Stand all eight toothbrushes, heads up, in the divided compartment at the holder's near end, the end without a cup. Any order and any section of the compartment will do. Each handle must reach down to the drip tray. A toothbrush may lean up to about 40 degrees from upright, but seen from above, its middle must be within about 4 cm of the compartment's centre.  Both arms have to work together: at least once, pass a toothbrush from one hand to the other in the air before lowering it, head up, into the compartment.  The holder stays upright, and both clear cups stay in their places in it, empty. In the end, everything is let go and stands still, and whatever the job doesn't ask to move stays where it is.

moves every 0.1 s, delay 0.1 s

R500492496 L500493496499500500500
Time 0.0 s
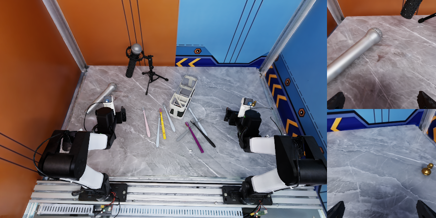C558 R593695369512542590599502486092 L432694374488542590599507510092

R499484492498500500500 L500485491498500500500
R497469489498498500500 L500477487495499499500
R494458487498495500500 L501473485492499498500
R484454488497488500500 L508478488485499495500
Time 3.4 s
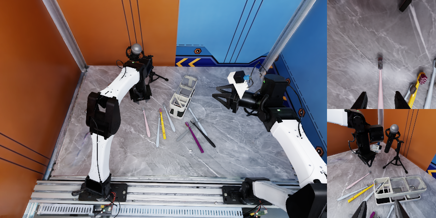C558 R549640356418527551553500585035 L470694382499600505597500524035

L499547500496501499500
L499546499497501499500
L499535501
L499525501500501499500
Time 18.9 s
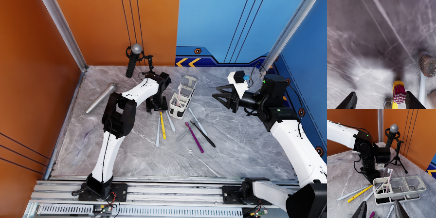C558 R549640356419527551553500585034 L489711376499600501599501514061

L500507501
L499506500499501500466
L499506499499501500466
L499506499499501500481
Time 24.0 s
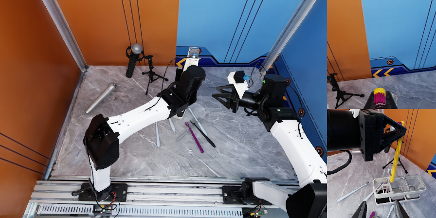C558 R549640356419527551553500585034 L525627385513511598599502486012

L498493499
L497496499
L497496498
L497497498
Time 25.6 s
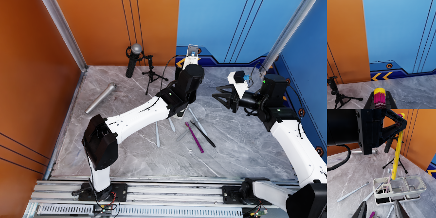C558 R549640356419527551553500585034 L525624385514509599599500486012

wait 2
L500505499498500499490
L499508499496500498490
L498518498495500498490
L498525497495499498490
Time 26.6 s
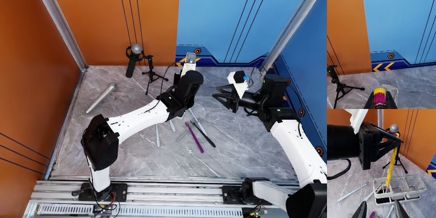C558 R549640356419527551553500585034 L523636384513517598599502487012

L503518498503500494490
L503520498503500494490
L503525497503500495490
L504529497503500495490
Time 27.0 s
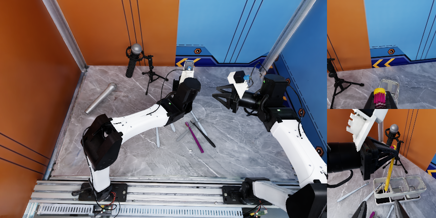C558 R549640356419527551553500585034 L523643384513516598599501486012

L505534497502500496490
L505538498502499496490
L506545498
L505552498500499499490
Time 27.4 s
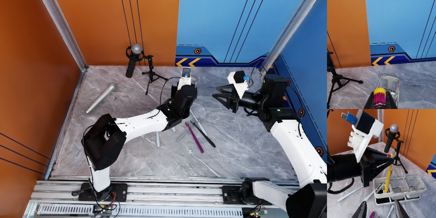C558 R549640356419527551553500585034 L522651383513514598599499487012

L505551497
L505545496499499500490
L504533497
L504526497
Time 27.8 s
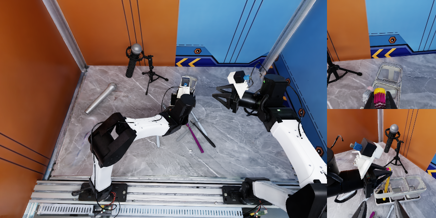C558 R549640356419527551553500585034 L522664382513516598599501486012

L503520498
L503518498
L503517498
L503518498
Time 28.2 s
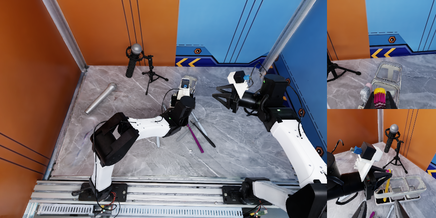C558 R549640356419527551553500585034 L522665382513514598599499487012

L502517498
L500511498
L499502500
hold
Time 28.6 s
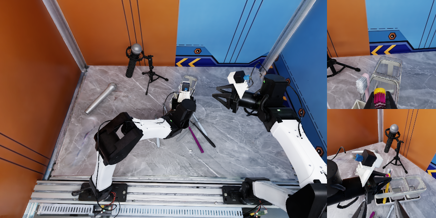C558 R549640356419527551553500585034 L523669382512515598599499488012

hold
hold
L500500500500501501520
L500500500500501501520
L500500500500501501517
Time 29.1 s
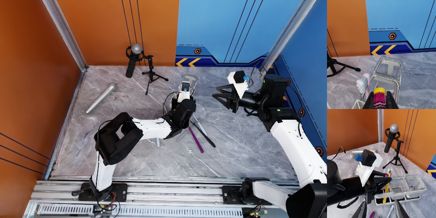C558 R549640356419527551553500585034 L523669382512515598599499488030

hold
hold
hold
hold
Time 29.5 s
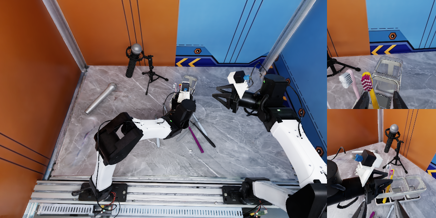C558 R549640356419527551553500585034 L523669381512515598599499488030

L501498499
L500492499
L498485498500499499500
L496475491
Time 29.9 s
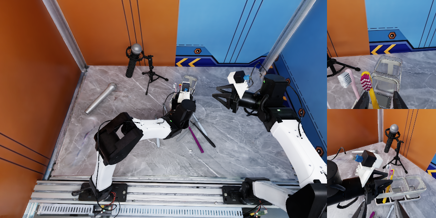C558 R549640356419527551553500585034 L523669381513516598599500487030

L493464484
L488461470497500500500
L483466459493501502500
L472493453484503508500
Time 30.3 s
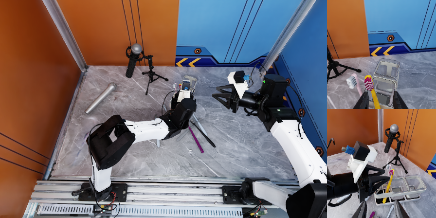C558 R549640356419527551553500585034 L522660374516517597599500484030

L463518453476504514500
L453543458467504519500
L448558461460505521500
L447558467456503519524
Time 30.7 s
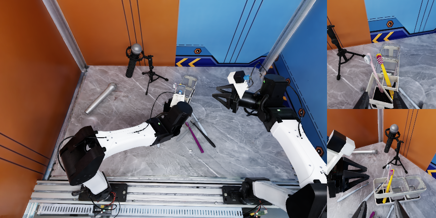C558 R549640356419527551553500585034 L513662363518536591597507478030

L446554471453501517524
L454545475452499513513
L462533480452497508500
L469534485451494506500
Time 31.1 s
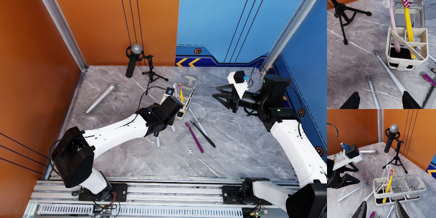C558 R549640356419527551553500585034 L498676359509576565596512473054

L471538486449491506500
L476537491449489505500
L481531496450487503500
L485525502457486501500
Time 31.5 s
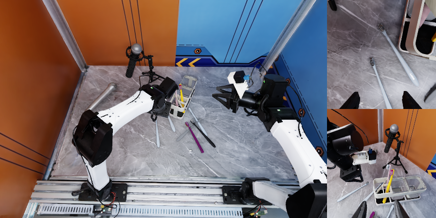C558 R549640356419527551553500585034 L493686364502595531597506477054

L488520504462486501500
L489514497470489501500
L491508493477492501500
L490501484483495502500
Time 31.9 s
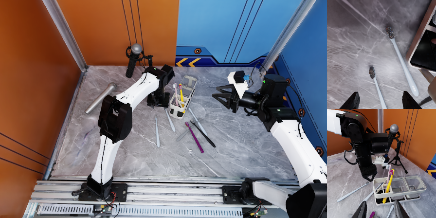C558 R549640356419527551553500585034 L492694373501600503599499488054

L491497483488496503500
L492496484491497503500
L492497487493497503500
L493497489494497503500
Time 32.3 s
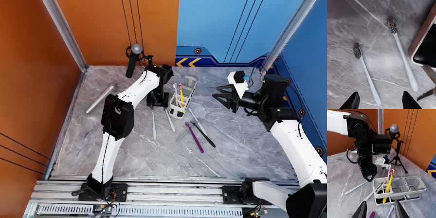C558 R549640356419527551553500585034 L492695372501600495599498489054

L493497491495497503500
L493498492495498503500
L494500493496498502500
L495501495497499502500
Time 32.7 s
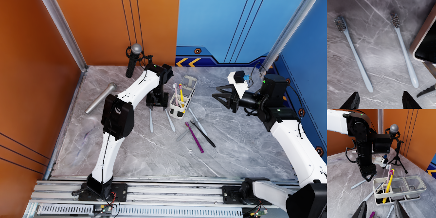C558 R549640356419527551553500585034 L491694370500600493600499491054

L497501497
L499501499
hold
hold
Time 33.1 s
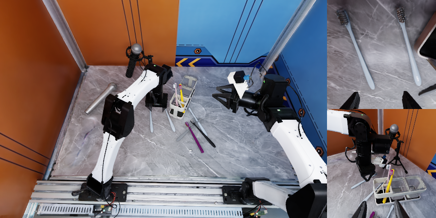C558 R549640356419527551553500585034 L490694369499599490600501492054

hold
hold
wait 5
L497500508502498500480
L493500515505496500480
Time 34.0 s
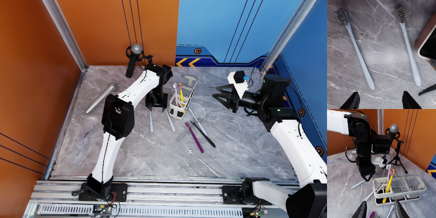C558 R549640356419527551553500585034 L490694369499600490600500492046

L483501528508492500489
L474501539510488501500
L469501546511487501500
L469501547512487502500
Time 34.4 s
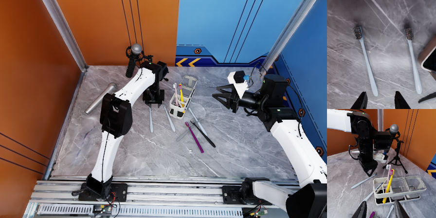C558 R549640356419527551553500585034 L484694379501600497600499502035

L478501535509490502500
L486501524507493502500
L494501514504497502500
L497501507503499501500
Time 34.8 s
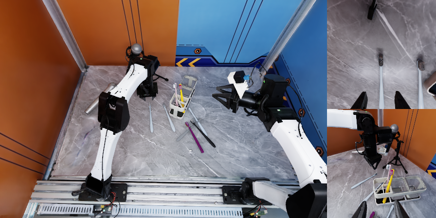C558 R549640356419527551553500585034 L478694387500600503599499510035

L498501505
L498501503
L497501502
L497501502
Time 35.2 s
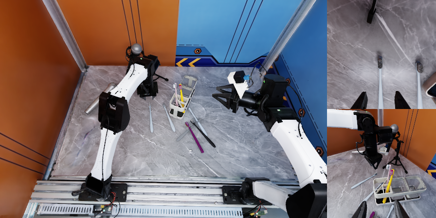C558 R549640356419527551553500585034 L479694388500600505599499510035

L497501501
L497500501
L498499501
L499498501
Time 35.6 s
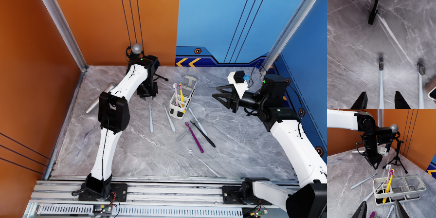C558 R549640356419527551553500585034 L478695388499600505599500511035

L500497500
L500498499
L500498499
L500497499
L501496500
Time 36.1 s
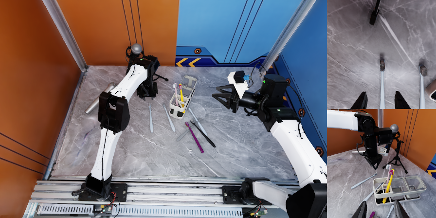C558 R549640356419527551553500585034 L478695388499600505599501511035

L501496501
L501495501
L501496501
L501496501
L501496501
L501496501
L502501503
L504506506501500498500
L504520506500499498500
L504533507499499498500
L503542503497499499500
L501548499495500500500
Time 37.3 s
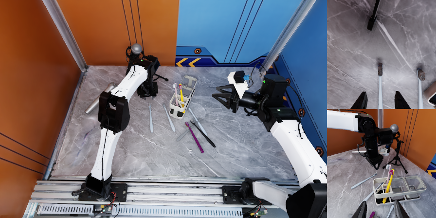C558 R549640356419527551553500585034 L478697390500600507599499511035

L501545498494500500500
L501542497494500500500
L500537496494500500500
L499534494494500500500
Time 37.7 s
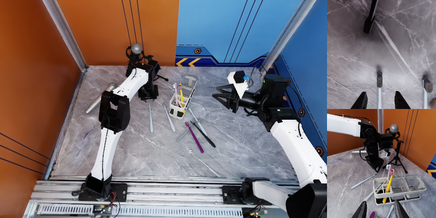C558 R549640356419527551553500585034 L478704390500600507599499512035

L499530494494500500500
L500528494494500500500
L500526494494500500490
L500526494494500500490
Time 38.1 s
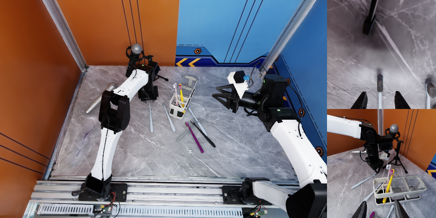C558 R549640356419527551553500585034 L478705390500600507599499512033

L500526493494500500494
L500526493494500500500
L499523493494500500500
L499515495496500500500
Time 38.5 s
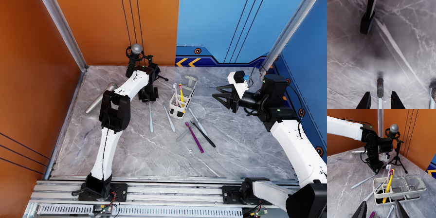C558 R549640356419527551553500585034 L478709390500600504599500512025

L500505499499500500475
L501498500500500500475
L501497501501500500490
L501497501501500500493
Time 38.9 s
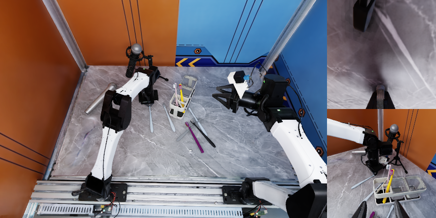C558 R549640356419527551553500585034 L478712389500600501599500512008

L501497501501500500493
L501497501501500500493
L501497501
L501497501
L501497501
L500497501
L500497501
L500497501
L500497501
L501497501
L501497501
L500498501
L500498501
L500498501
L500498501
L500485503504500500493
L500473505507500500493
L502450508513501498493
L504432510519502497493
L506420506525504494493
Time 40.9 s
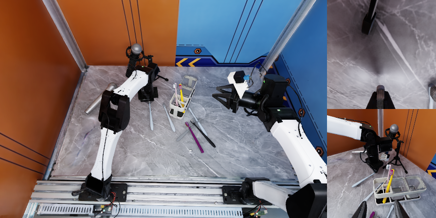C558 R549640356419527551553500585034 L478701391502599511599497512008

L509416502530506492493
L512420494533509490493
L515424493536511489493
L517426494538513488493
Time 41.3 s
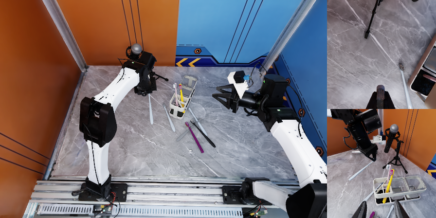C558 R549640356419527551553500585034 L480674386513591539599484504008

L519425497540514487493
L520422500542514487493
L522420499544514486493
L524417499545514487493
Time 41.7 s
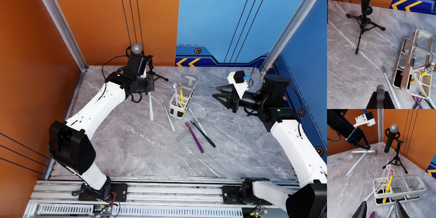C558 R549640356419527551553500585034 L482653381529569567595473486008

L525416498545514487493
L525419499544514488493
L524423499542513488493
L525435504537511490493
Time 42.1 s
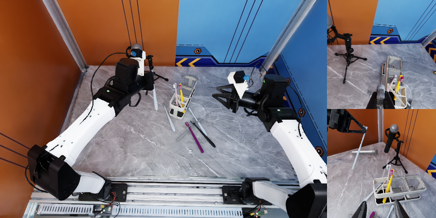C558 R549640356419527551553500585034 L487635378542539582590471467008

L525443508532509492493
L527461519524507494493
L529478529517505496493
L529495536510504499493
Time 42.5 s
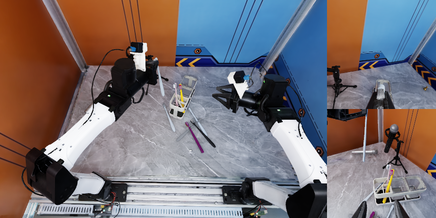C558 R549640356419527551553500585034 L492622380550514586585473455008

L528497536508504500493
L522490527508503499493
L517485519509503498493
L513484510508503498493
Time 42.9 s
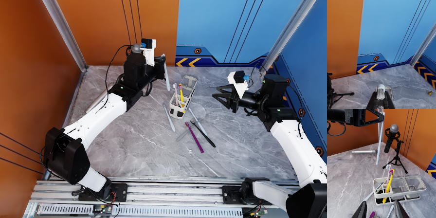C558 R549640356419527551553500585034 L499626391550514585585474454008

L510486506507503499493
L509488505506503499493
L508489504506503499493
L508491504506503499493
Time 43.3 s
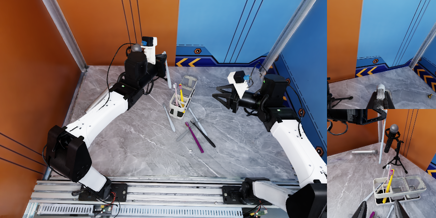C558 R549640356419527551553500585034 L499624391551512585585474453008

L508492504505503500493
L507493504505503500493
L505494502504502500493
L503495500
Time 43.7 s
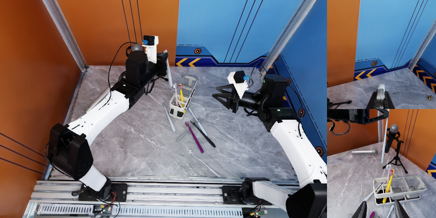C558 R549640356419527551553500585034 L501623393552509585584476451008

L501497500
hold
hold
hold
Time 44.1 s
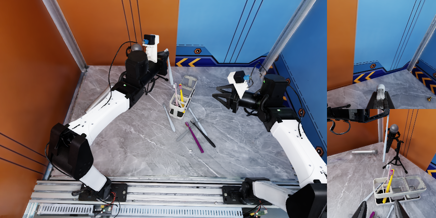C558 R549640356419527551553500585034 L502622392553507584583477449008

L500502500
L500502500
L500502500
L500502500
L500502500
hold
L499502500
L499502500
L499502500
L499502501
hold
L500502499500500499493
L501503498501500499493
L503514496
L505525494
L506536492
L505537491
L503531492502499498493
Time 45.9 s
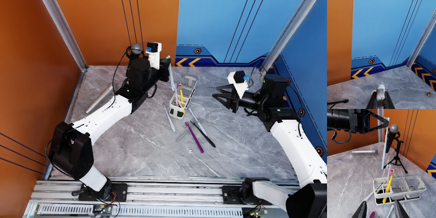C558 R549640356419527551553500585034 L504631390555509583582477448008

L502527493503498497493
L502524495503498497493
L502525495503498497493
L502527495503498497493
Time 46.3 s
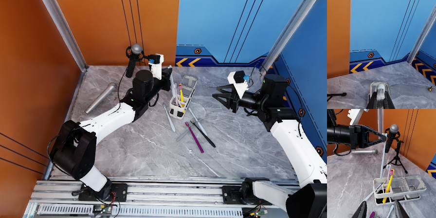C558 R549640356419527551553500585034 L506641388555509583582477448008

L502528494503498497493
L503531493502498497493
L503532492502499497493
L503534492502499498493
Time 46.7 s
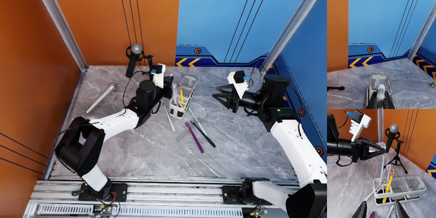C558 R549640356419527551553500585034 L508651385555508583583477448008

L502535492502499498493
L502532492501498498493
L501529492
L500520494501498498493
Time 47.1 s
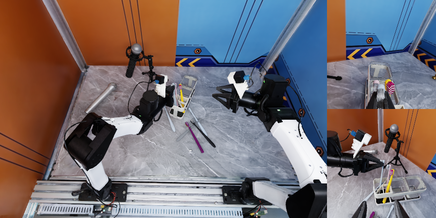C558 R549640356419527551553500585034 L510664383555510583583477448008

L498513496
L497505497
L496502497
L496503497
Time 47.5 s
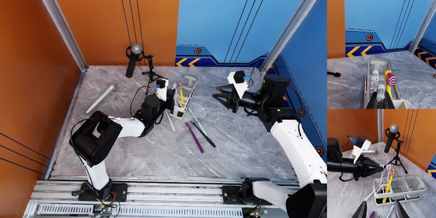C558 R549640356419527551553500585034 L510668382554509583583477449008

L496505497
L496506497
L496507497
L497506498
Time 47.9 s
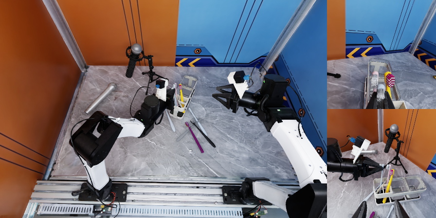C558 R549640356419527551553500585034 L510668382554508584583477449008

L498503499
hold
hold
hold
